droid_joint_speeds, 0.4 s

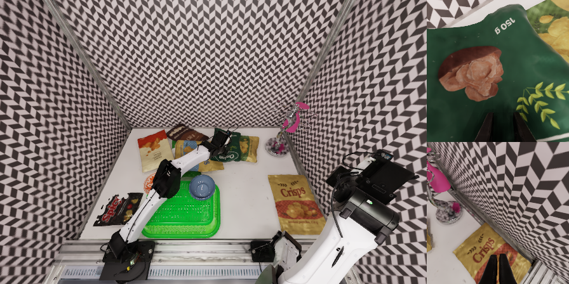R joints -48 50 75 -60 -2 -1, 171 -483 345, 56 -58 -59, -72 -70 0, 1. L joints -41 156 138 -29 -9 -1, 529 -116 40, 61 -32 -72, -55 -83 -10, 21. Camera -45 -55 793, 64 1 -77, 0 -100 -1

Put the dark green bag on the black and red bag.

[0.00, 0.00, 0.00, 0.00, 0.00, 0.00, 0.99, 0.00, 0.00, -0.04, 0.04, 0.00, 0.00, 0.74]
